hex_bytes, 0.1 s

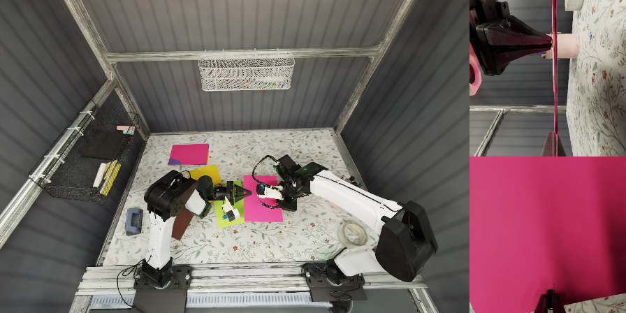R 154 706 311, -21 98 6, 20 -1 98, 6. L 34 718 366, 100 2 1, -1 100 -2, 0. Camera 821, -2 79 62, 100 3 0

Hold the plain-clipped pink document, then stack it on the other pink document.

7DE8007EE7EC859816F9180C7FF80C800800800FFF
